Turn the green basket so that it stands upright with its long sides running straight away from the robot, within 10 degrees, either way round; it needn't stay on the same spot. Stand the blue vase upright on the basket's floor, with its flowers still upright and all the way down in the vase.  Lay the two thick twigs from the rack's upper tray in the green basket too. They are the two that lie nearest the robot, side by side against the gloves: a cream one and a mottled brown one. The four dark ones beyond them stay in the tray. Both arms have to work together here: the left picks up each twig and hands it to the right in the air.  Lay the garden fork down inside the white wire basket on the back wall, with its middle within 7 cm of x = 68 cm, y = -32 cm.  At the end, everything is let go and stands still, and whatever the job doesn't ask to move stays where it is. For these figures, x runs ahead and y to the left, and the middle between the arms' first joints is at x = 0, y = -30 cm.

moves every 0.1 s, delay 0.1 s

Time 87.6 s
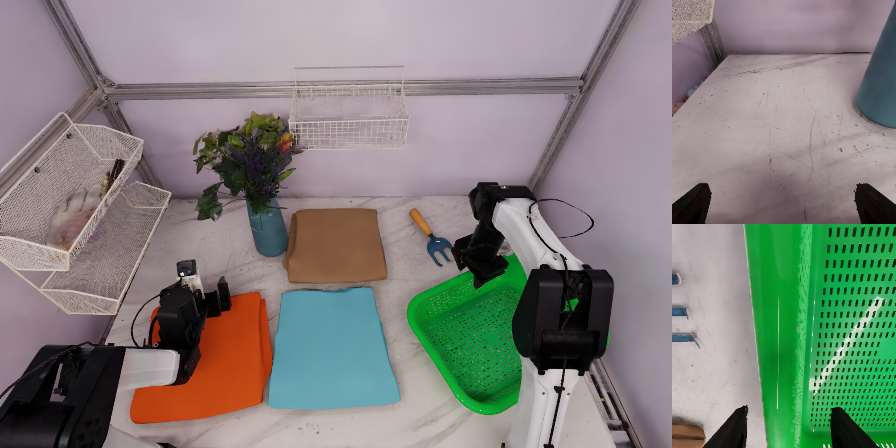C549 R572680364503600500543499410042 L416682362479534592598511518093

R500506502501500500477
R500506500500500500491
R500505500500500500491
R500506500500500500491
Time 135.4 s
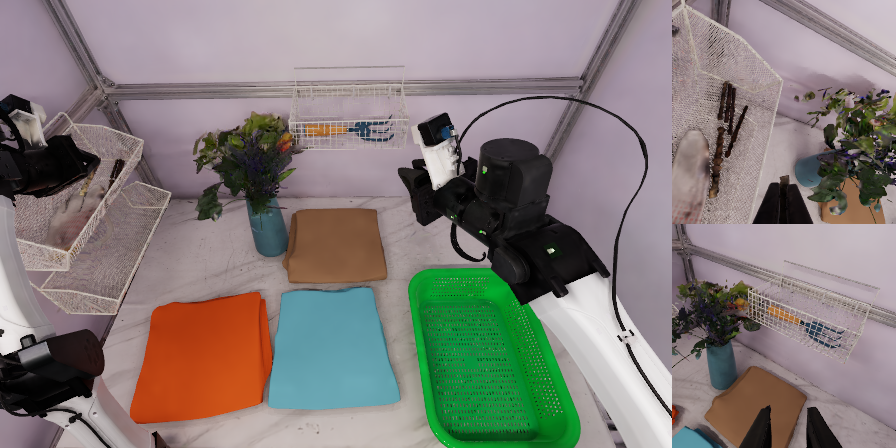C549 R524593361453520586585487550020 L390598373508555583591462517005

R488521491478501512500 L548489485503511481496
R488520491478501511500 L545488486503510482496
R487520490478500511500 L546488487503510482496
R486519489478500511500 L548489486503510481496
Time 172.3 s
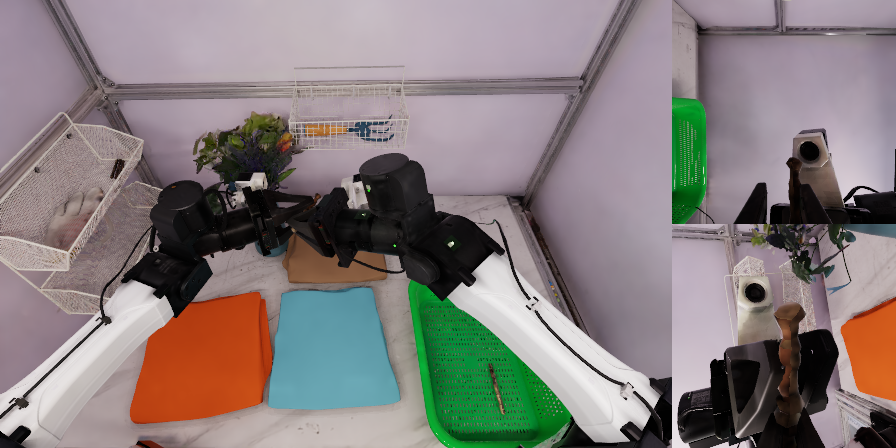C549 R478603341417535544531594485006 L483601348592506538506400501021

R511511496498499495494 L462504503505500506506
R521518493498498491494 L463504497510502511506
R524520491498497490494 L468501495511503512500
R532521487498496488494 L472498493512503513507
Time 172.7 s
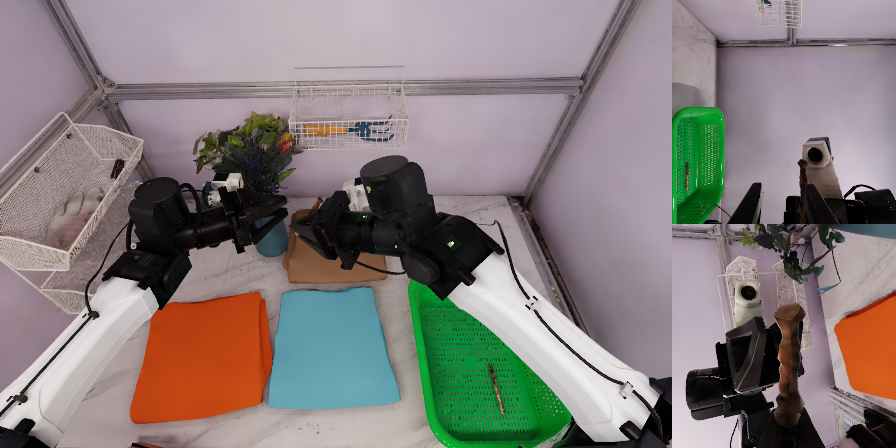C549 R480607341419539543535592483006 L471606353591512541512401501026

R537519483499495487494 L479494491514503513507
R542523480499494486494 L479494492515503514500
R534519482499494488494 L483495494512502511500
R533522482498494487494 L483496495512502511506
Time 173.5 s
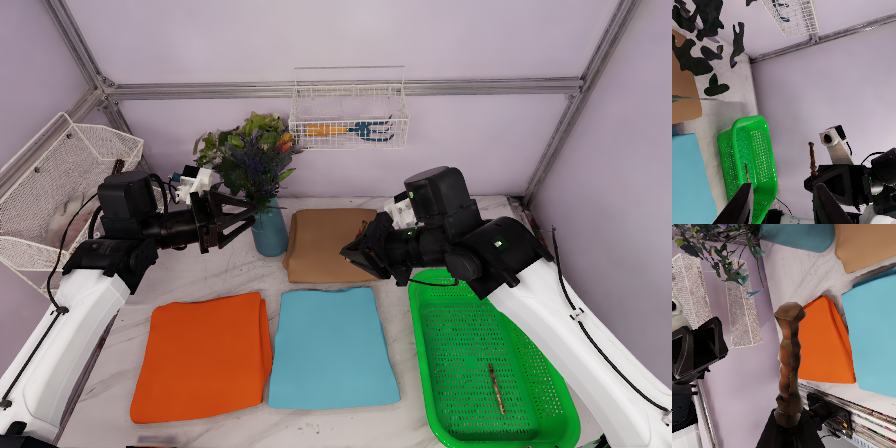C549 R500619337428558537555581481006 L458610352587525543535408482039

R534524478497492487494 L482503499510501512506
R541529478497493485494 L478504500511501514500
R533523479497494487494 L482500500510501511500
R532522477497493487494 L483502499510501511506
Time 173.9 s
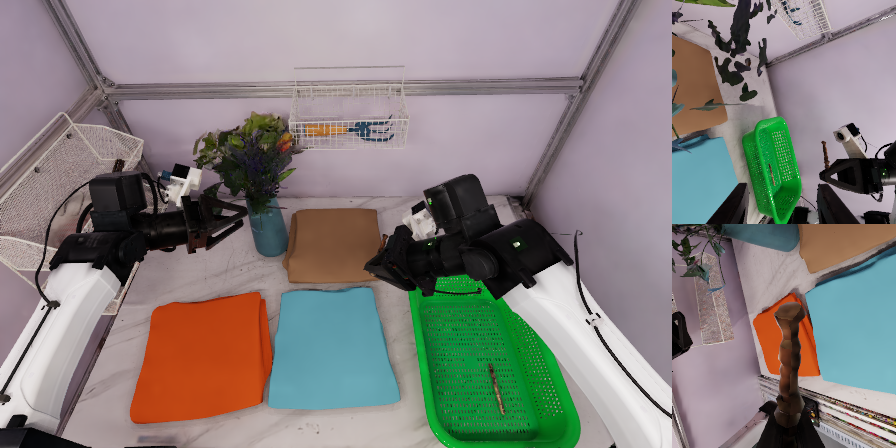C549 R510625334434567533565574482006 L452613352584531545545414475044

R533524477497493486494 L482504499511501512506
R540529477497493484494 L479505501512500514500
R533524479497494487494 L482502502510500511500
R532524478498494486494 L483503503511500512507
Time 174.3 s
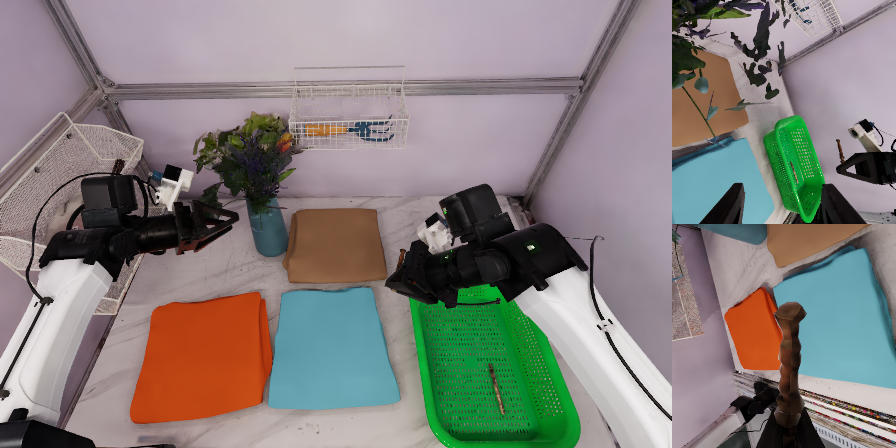C549 R519632330440575529574565483006 L447617352581535547553422468050

R533526477498494485494 L482505504511499513507
R539530475498494483494 L478508505513498514500
R533524479499495486494 L482505505511498512500
R532524479499495486494 L483509505511498512507
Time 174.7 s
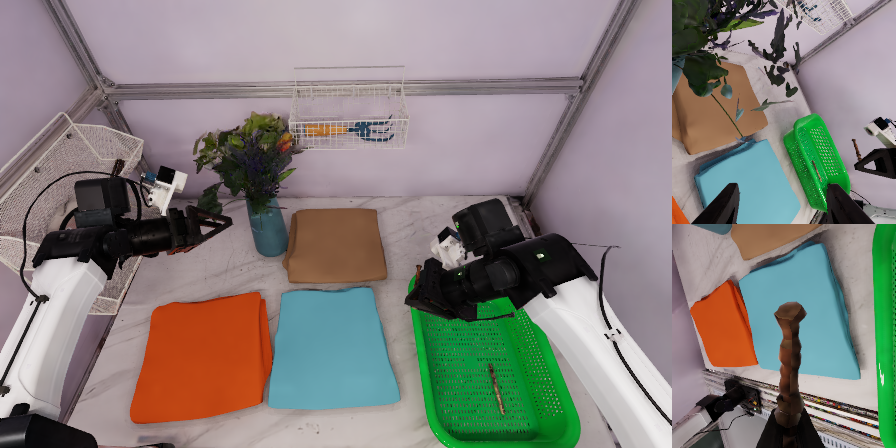C549 R528640325449582525582555486006 L443620353577539550561431460056

R532526478499495485494 L483514505511498512507
R537531475498495483494 L480518505512497513500
R531524479498496485494 L483511505511497511500
R531524479499496485494 L485507506514498511507
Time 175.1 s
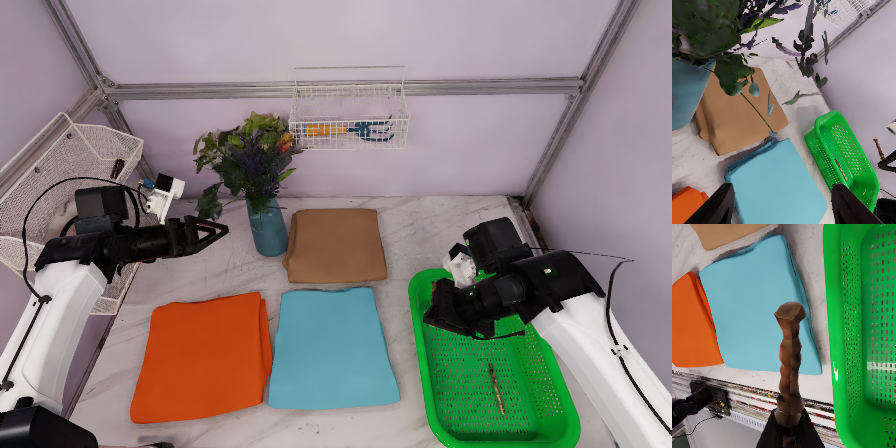C549 R536647321459588524589545488006 L439627354573542554567439457063

R532526478499495484494 L485506507517498512507
R536532475499495483494 L483510507518497513500
R530523480499496486494 L486505506516497511500
R530523482500496486494 L487504509518497511507
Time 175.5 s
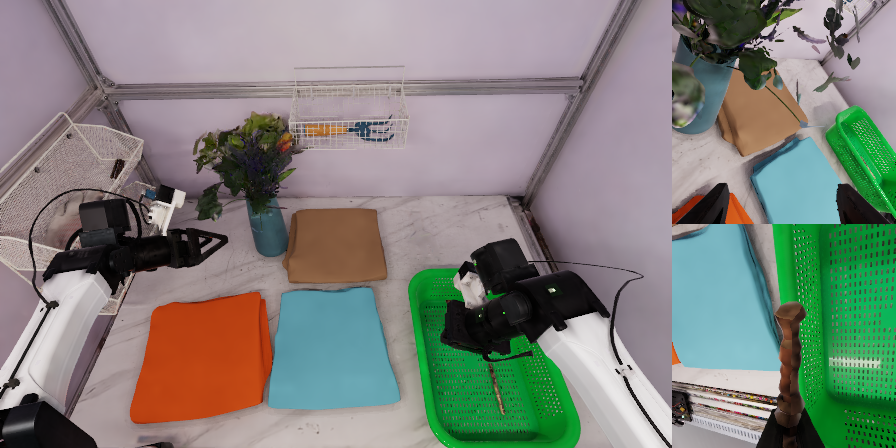C549 R545656315470593522594533491006 L436634355569543558572449452069

R531524482500495485494 L487506510519496511507
R535531478499495483494 L486511511520496512500
R529522482499496486494 L487505511518496510500
R527524484499496487494 L487502513519496510507
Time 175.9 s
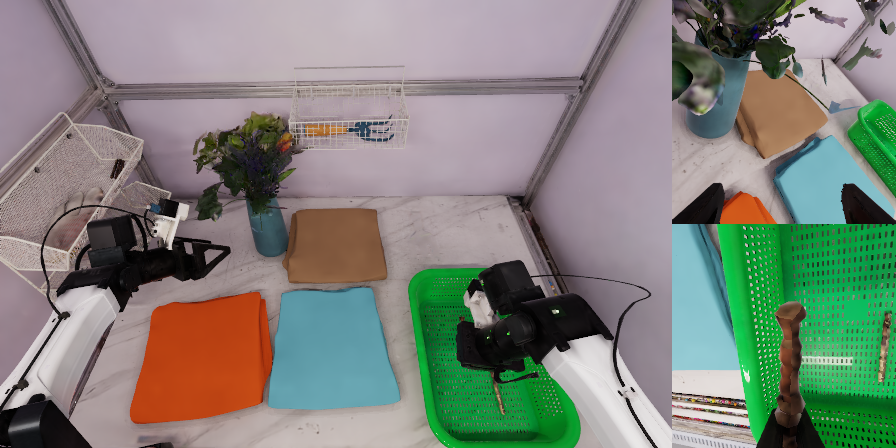C549 R553664310481596521598520494006 L434643356565542563576460448076

R526528485498496487494 L487503514521496510507
R528536481497496486494 L487509514522496511500
R523527484497497488494 L488503512519496510500
R518527487497497491494 L488503517521495510507
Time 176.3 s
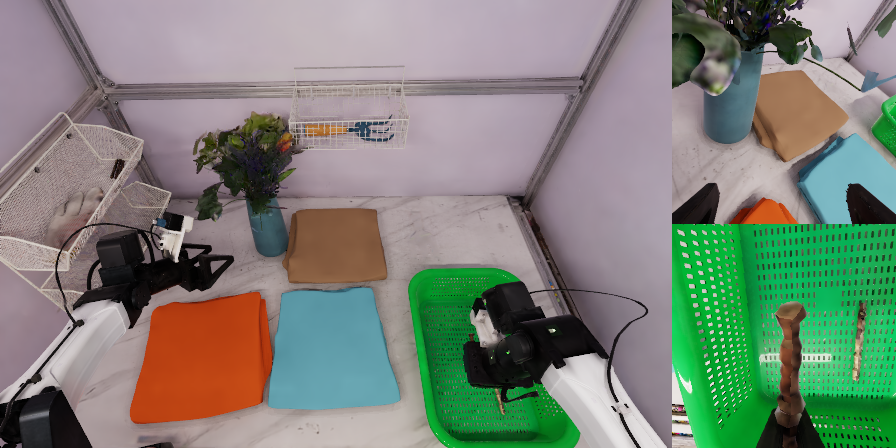C549 R559673306491598519599510497006 L433651358562538569578472445082

R515531490497497492494 L488507521522495510507
R514538487495498493494 L488517523522495510500
R511538488494498495494 L492518531521495508505
R507534492495499496494 L495511538522495507500
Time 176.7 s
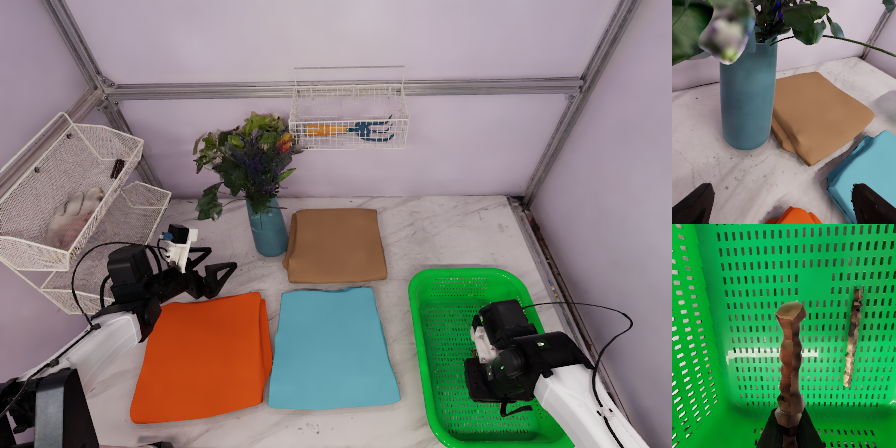C549 R563684303497599515600504499006 L431661361558532575581485444090

R505533494494499497494 L499505543524496506500
R504530494494499498494 L502498544522496503500
R503525494495499498494 L502492541519496501500
R503520494496499499494 L502484538516496499500
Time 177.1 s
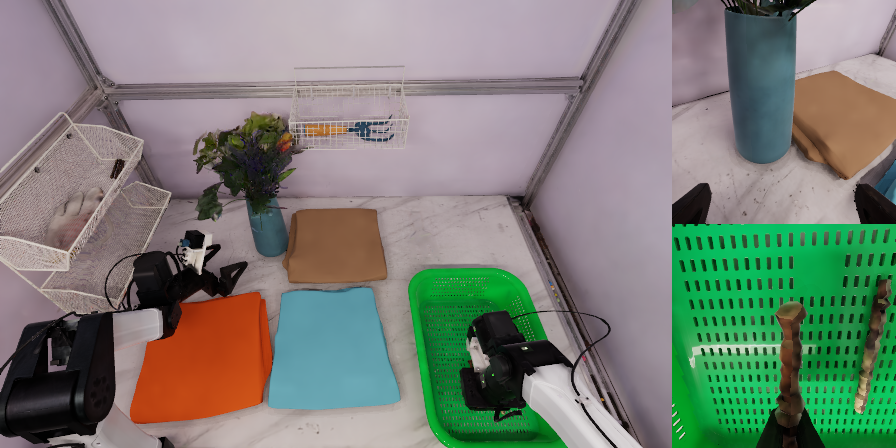C549 R564695302498599511600502499006 L432672372556525579582495443092

R503516494496499499494 L501477535515496499500
R503511493496499499494 L499477527512496499500
R502506493496499499494 L498483522509497498500
R503503492496499499494 L498487520507497498500
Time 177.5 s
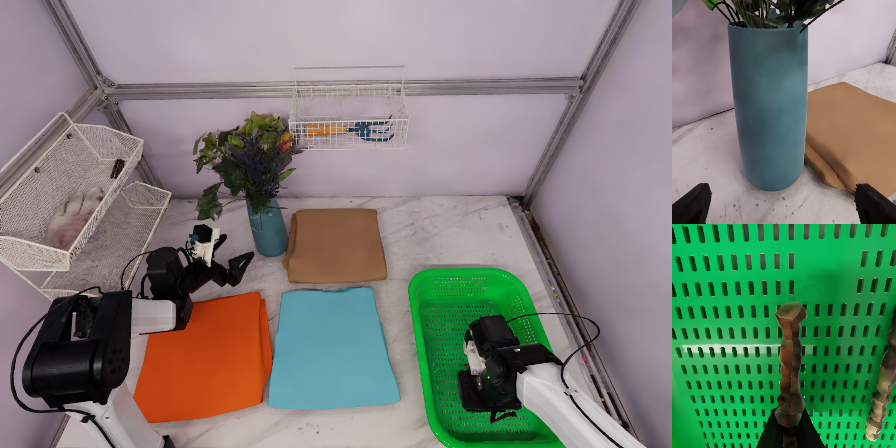C549 R564699302498599511600502499006 L434672379555517582583500444092

R503503490496500499494 L499489520506497498500
R503503489496500498494 L500490518506498498500
R503503488495500498494 L500489517506498498500
R503501490496500499494 L499490517506497498500
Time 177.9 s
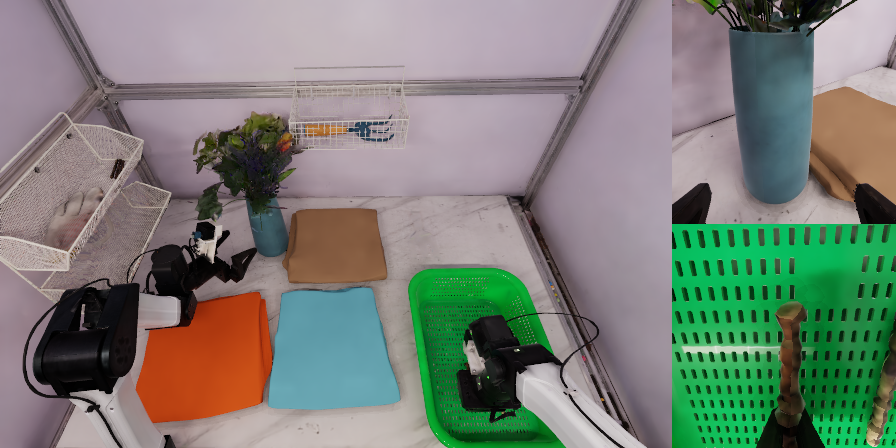C549 R564700302498599511600502500006 L435672383556515582583501444092

R502500492496500499494 L499490517505497497500
R502500493497500499494 L499489514505497498500
R501500496 L497488512504497498500
R501500498 L497488510504498498500
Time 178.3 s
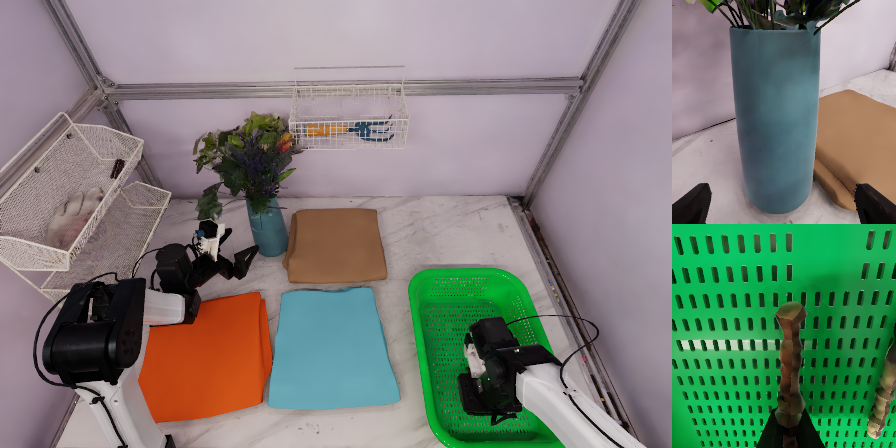C549 R564700300499600508600501499006 L436673385556513582583501444092

L497488509504498498500
L497489509503498499500
L497490508503498499500
L497491507503498499500
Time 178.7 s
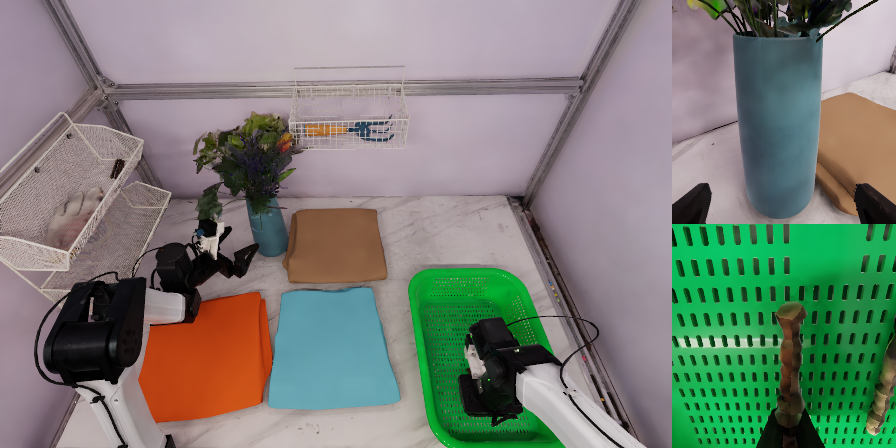C549 R564700300499600507600501499006 L436672386555511583583501444092

L498495504
L499499502
hold
hold
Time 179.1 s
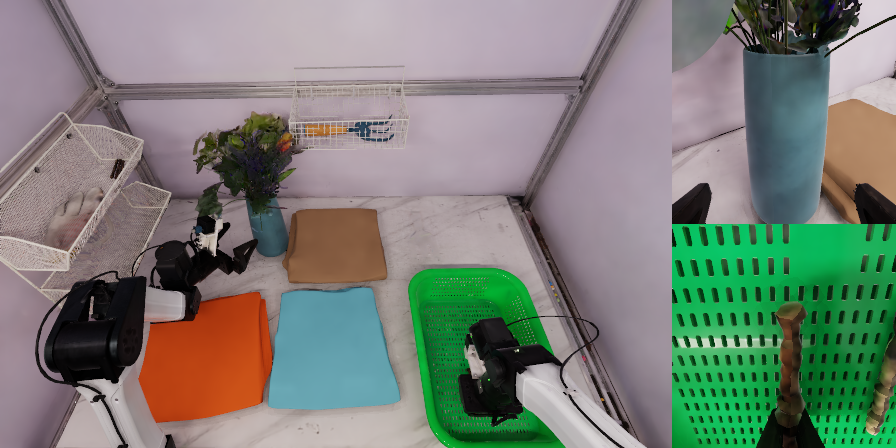C549 R564700300499600507600501499006 L435670388554509584584502446092

hold
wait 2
L504500500500496500500
L507500500500491500500
L510499501500486500500
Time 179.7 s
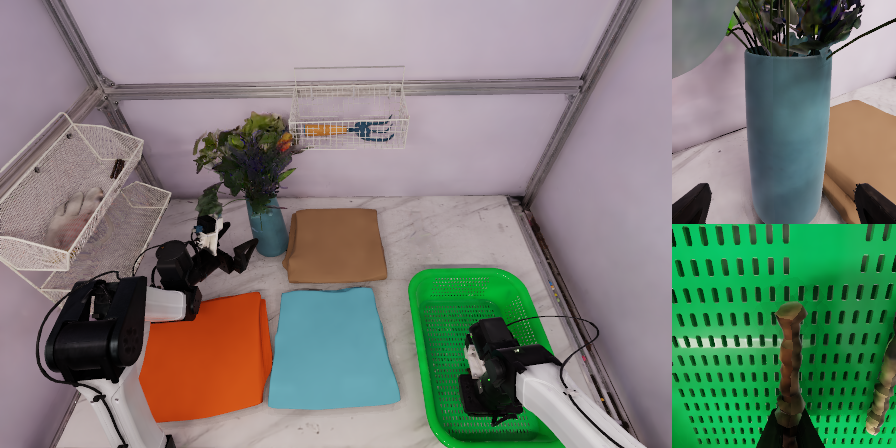C549 R564700300499600507600501499006 L436670388553509585585502447092

L510500500499483500500
L505498505499486500500
L500493511501489500500
L499491520501493500500
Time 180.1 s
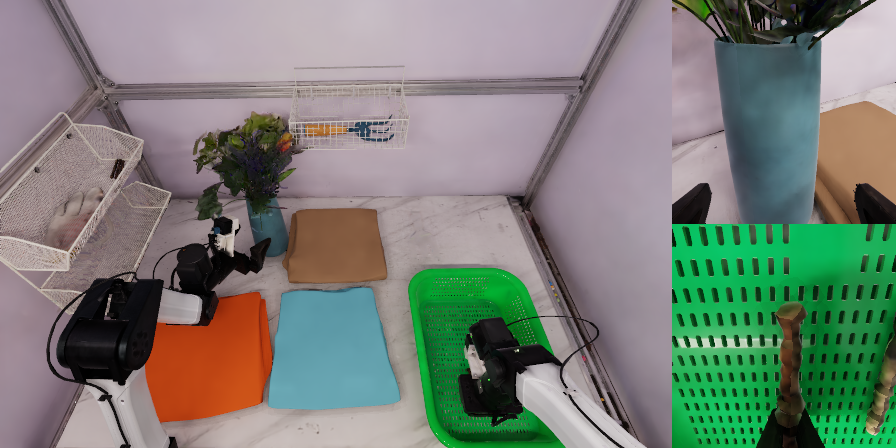C549 R564700300499600507600501499006 L443672389544511589590502456092

L502492528501495500500
L502500521499497500500
L505510517496498500500
L506513514495499500500
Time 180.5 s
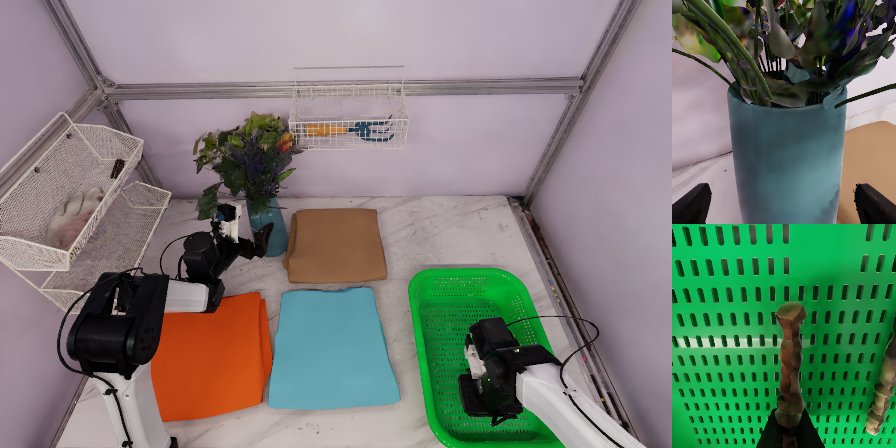C549 R564700300499600507600501499006 L444668397539506592592504460092

L506509517496499500500
L505507514497499500500
L504506511497499500500
L504506509497499500500
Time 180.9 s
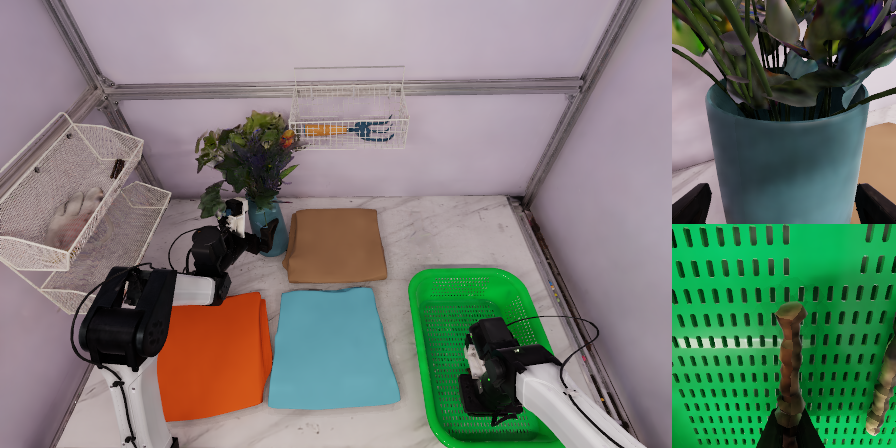C549 R564700300499600507600501499006 L447669402539507592592503461092

L504505508
L504505508
L504505508
L504505508
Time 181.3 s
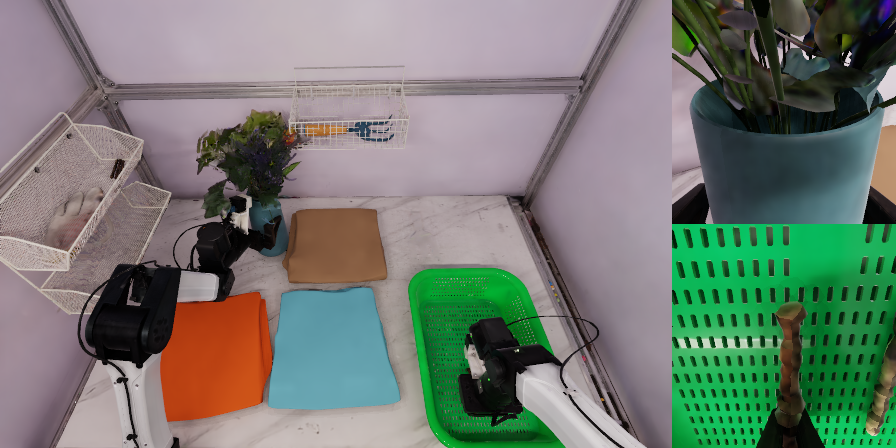C549 R564700300499600507600501499006 L448669405539507592592503461092

L503505505
L501504503
L500504501
L499504501
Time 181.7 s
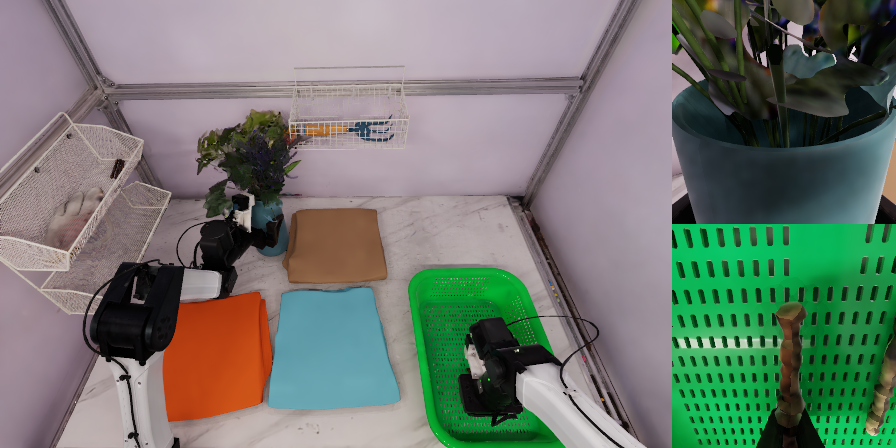C549 R564700300499600507600501499006 L449670406539508592592503461092

L499503501
L499503501
L499502500
hold
hold
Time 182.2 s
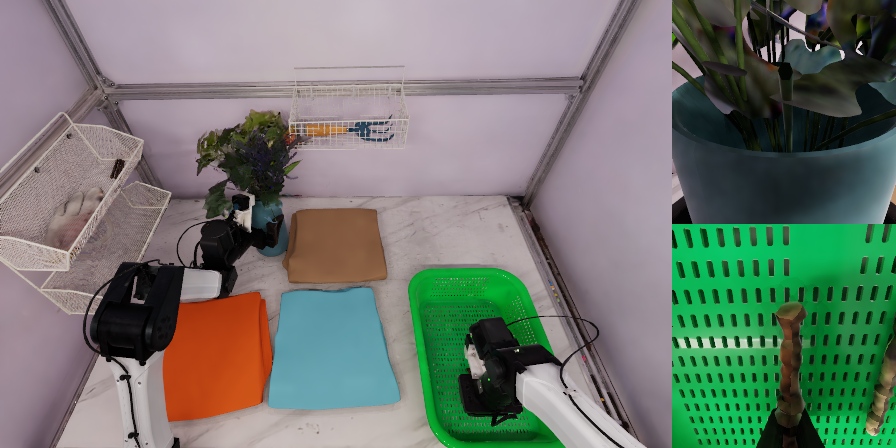C549 R564700300499600507600501499006 L449670406539509592592502461092

hold
hold
hold
hold
R500500500500500500514 L500499500500500500460
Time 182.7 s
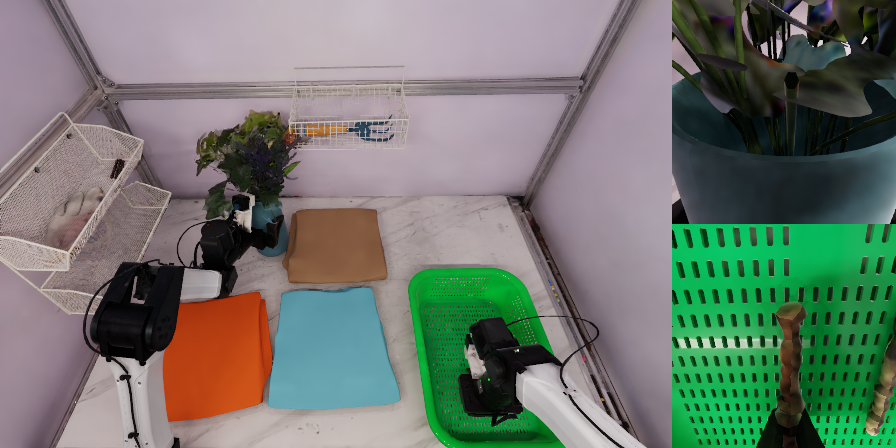C549 R564700300499600507600501499006 L449671406539510592592502461092

R500500500500500500514 L500499500500500500460
R500500500500500500512 L500499500500500500460
L500499500500500500460
L500499500500500500460
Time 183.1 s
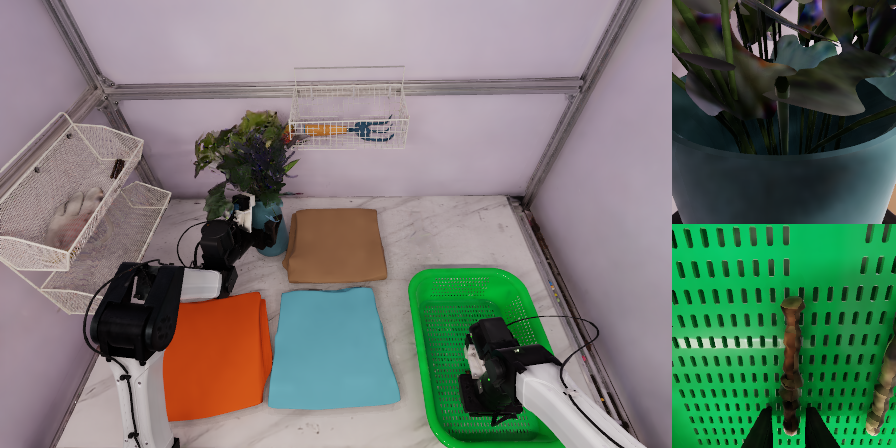C549 R564700300499600507600501499019 L449671406539510592592502461080

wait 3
R500483501 L500489499502500500490
R500467502 L500479498504500500490
R500454504 L498476495504500500490
R501450502 L496472491504500500490
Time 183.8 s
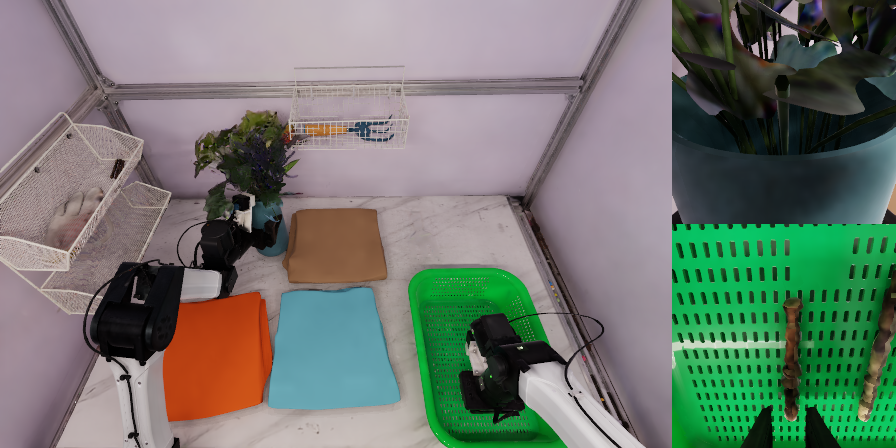C549 R564695302499600509600501499019 L449671406539510592592502461080

R503453495496500499500 L495469488504500500490
R503469490495500499500 L497470488505501500490
R508470489497502499500 L495468487507501500490
R514468490498504498500 L493466486507501500490
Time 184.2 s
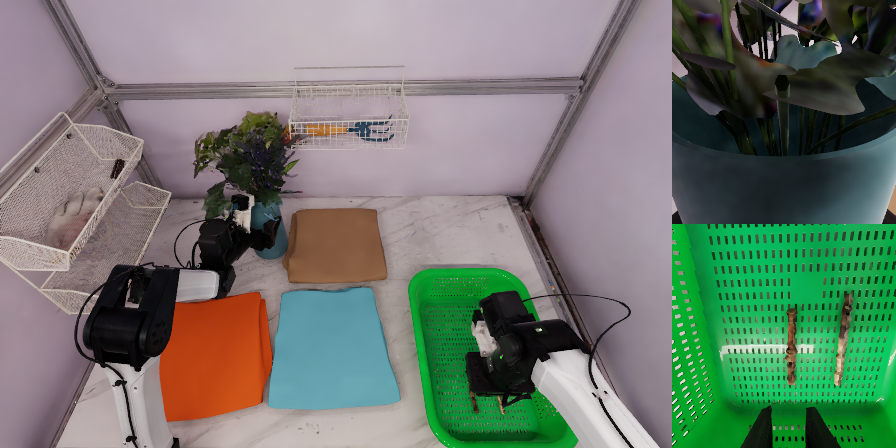C549 R564681304499599512600502499019 L449670404539514591592501461080

R517458495501505498500 L491464483507500500490
R513468497501503498500 L493464487508501500490
R517472494502504498500 L494463487509501500490
R523474492503506497500 L494461486510502499490
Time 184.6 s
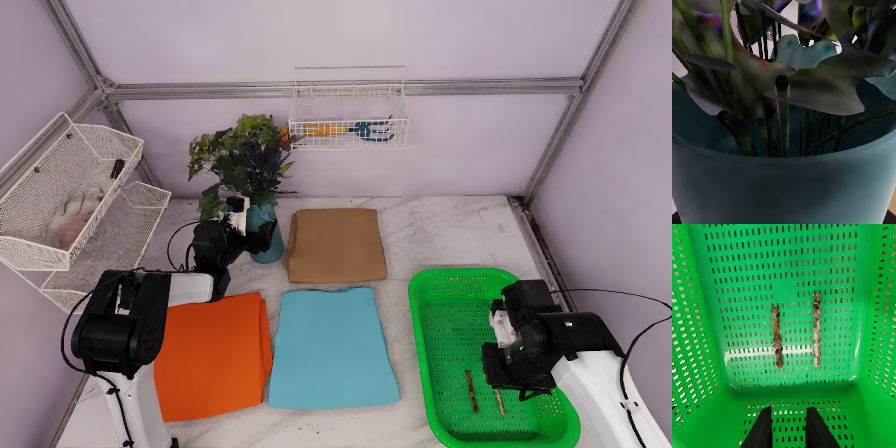C549 R568670304500599515600501493019 L446670401537517591593500462080

R529467495506509496500 L493459483510502499490
R533465498509509496500 L492454481510502500490
R535468498509509496500 L493449480510502500490
R532474498508508496500 L495447480511503500490
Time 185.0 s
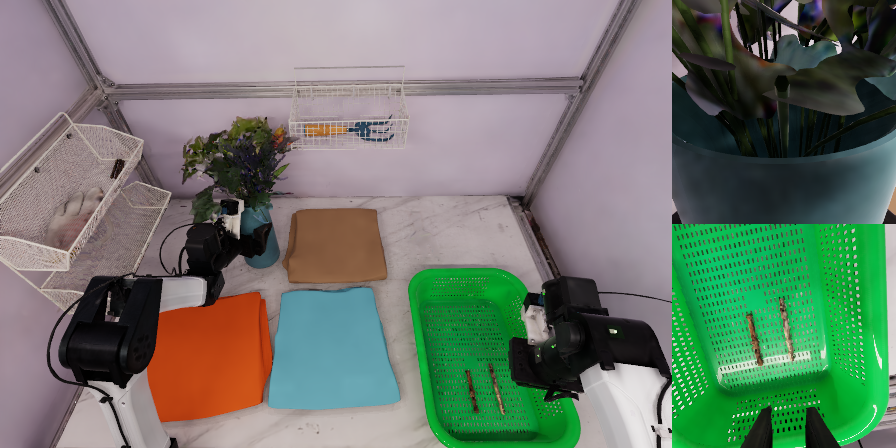C549 R578661303506597523598498480019 L443669397536520591593499464080

R530474499509507496500 L497444482512503500490
R530473501511507496500 L498445484512503500490
R528474502511507497500 L498449486512503500490
R529473504512506497500 L500457489511503500490
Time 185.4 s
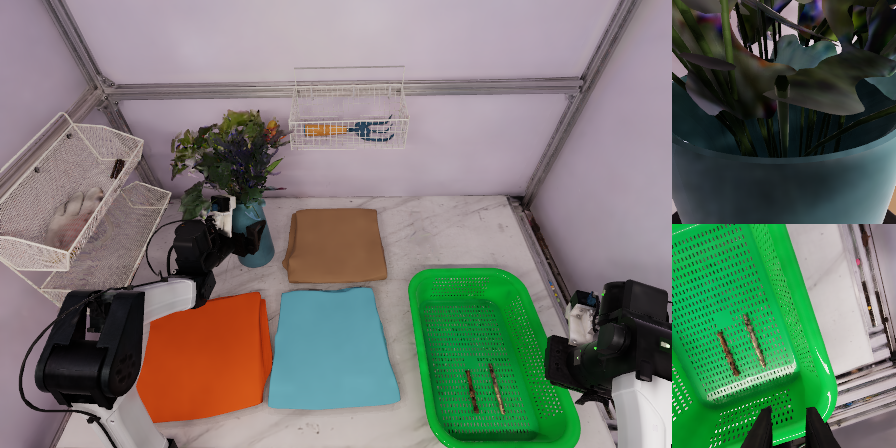C549 R590654301515594529594496466019 L442661393536519591593499464080

R530471507513506497500 L501463491511503500490
R530472509513506497500 L502468493511503500490
R528473511513505497500 L502469494511503500490
R525475511513504497500 L502466494512503500490
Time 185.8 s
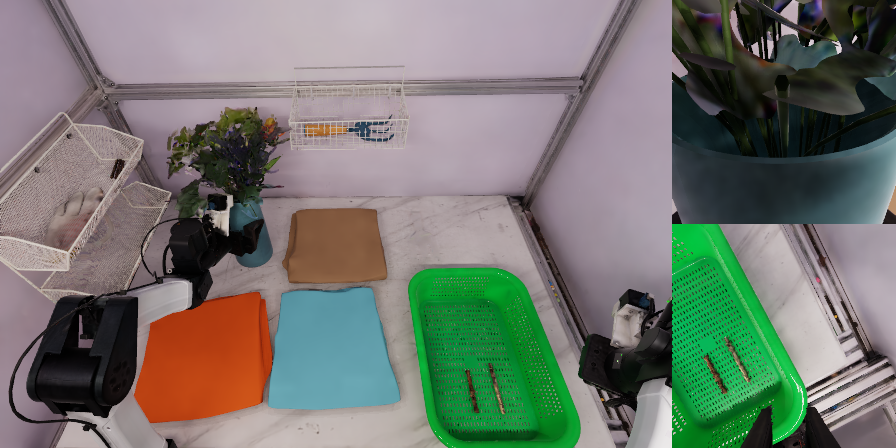C549 R600646300523590537588496453019 L441660392536520591593499464080

R524478511512504497500 L502465495512503500490
R521479511511503497500 L501466496512503500490
R516482511509501497500 L501470498511502500490
R514483511508501497500 L501479500509501500490
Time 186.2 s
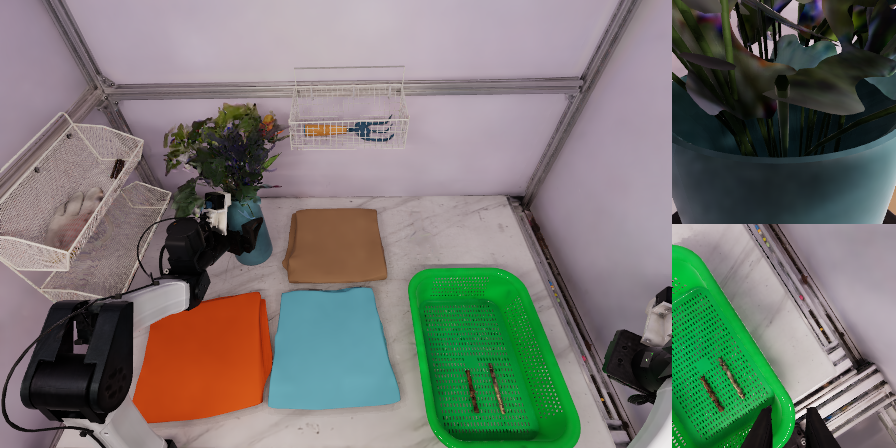C549 R607642300528587541584498447019 L441655390538516591592500462080

R512484510508501497500 L500490501505500500490
R512486509507501498500 L500497501
R512487508507501498500
R512487508507501498500 L500503500
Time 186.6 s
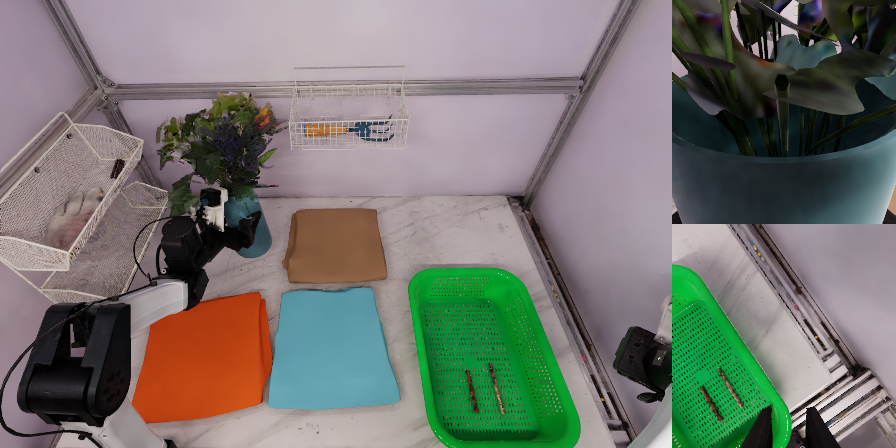C549 R610640301530585543583499444019 L441651390539509592592502461080

R511486508507501498500 L500503500
R510487509506500498500 L500503500
R508488509505499498500 L500502501
R506491508505499498500 L500502501
